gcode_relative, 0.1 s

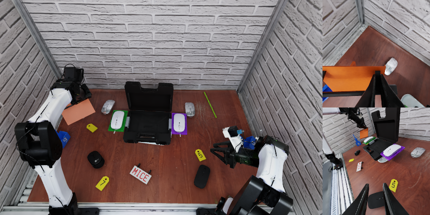R 219 -273 207, 47 79 -40, 75 -59 -29, 31. L 522 358 183, 57 20 -79, 53 -83 17, 11. Camera -119 -43 881, 63 -1 -77, 0 -100 2

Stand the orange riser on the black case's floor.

T1 G91 G1 X-1.9 Y5.6 Z-3.7 A1.2 B1.2 C1.2 S30.3
T2 G91 G1 X-5.0 Y-4.9 Z4.0 A-0.9 B-0.3 C-1.0 S0.0
